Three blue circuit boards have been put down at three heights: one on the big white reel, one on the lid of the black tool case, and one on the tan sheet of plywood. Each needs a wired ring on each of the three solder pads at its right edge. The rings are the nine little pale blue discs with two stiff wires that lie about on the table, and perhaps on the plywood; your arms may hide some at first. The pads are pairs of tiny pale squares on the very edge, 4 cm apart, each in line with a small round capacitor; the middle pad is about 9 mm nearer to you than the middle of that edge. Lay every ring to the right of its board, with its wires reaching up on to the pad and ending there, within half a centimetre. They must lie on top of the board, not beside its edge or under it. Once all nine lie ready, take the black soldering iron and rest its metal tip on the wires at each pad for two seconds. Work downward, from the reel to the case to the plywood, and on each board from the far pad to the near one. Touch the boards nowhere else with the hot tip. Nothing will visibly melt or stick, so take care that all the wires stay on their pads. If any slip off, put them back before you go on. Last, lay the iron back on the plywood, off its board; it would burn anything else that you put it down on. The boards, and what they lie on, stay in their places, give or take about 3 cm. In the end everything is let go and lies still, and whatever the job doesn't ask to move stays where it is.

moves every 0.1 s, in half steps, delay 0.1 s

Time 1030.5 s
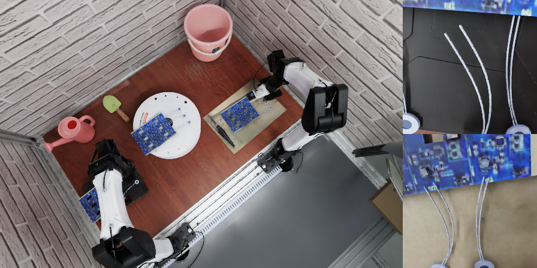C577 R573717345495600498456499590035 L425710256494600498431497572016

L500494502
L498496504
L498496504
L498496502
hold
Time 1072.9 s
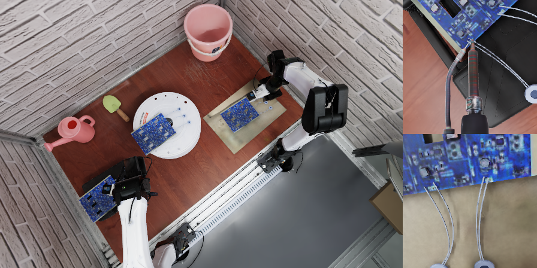C577 R573717345495600498456499590035 L435699234468594485505517598028

L500510500
L500510500494500498490
L500510500
L500510500
L500506500
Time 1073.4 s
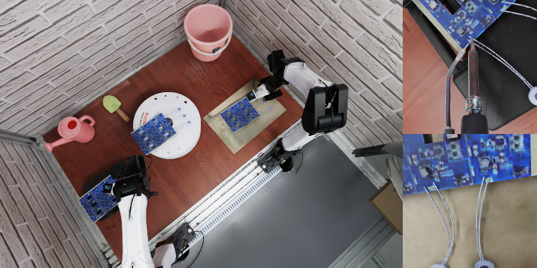C577 R573717345495600498456499590035 L435700234469593483505520598028

hold
hold
hold
hold
hold
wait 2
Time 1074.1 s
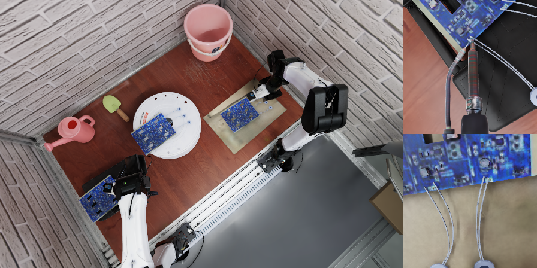C577 R573717345495600498456499590035 L435701234469593482505521598028

L500502502
L500502500
L500502502
hold
hold
hold
L500504500498500500490
L500504500
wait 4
L500504500
L500504500498500498490
L500504500
hold
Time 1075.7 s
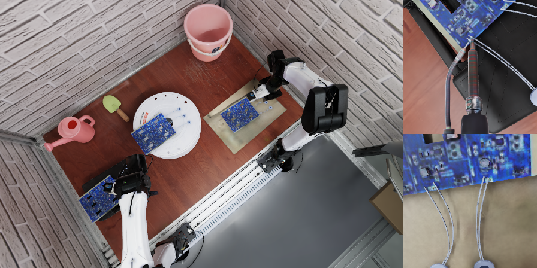C577 R573717345495600498456499590035 L435701234469593481505522597028

hold
hold
hold
hold
hold
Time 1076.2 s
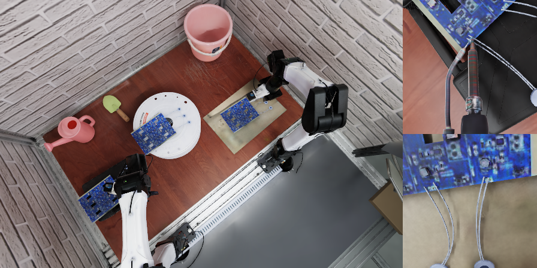C577 R573717345495600498456499590035 L435702234469593480505522597028

hold
hold
hold
hold
hold
